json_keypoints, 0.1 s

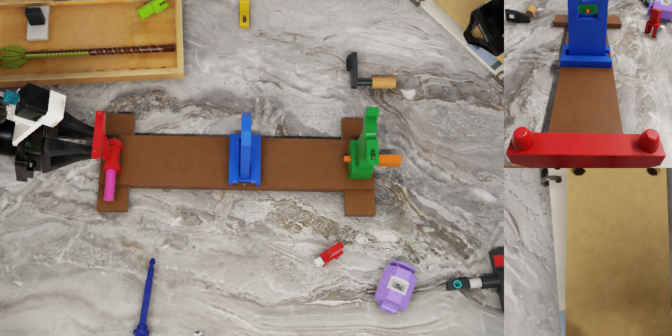R 525 -365 63, 32 23 -92, 57 -82 0, 88. L 325 177 67, -1 -97 -26, -100 1 1, 16. Camera -4 -6 834, 36 -2 -93, 1 -100 3
{"right": {"points": [486.2, -392.2, 173.4, 494.3, -320.1, 63.5, 556.1, -409.3, 63.1]}, "left": {"points": [325.6, 293.4, 98.2, 306.9, 177.5, 67.6, 342.7, 177.2, 67.4]}}

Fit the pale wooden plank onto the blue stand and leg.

{"right": {"points": [491.9, -398.9, 169.8, 499.5, -325.3, 60.7, 562.4, -414.6, 59.6]}, "left": {"points": [325.4, 293.1, 98.1, 307.8, 177.3, 67.4, 341.2, 177.0, 67.2]}}
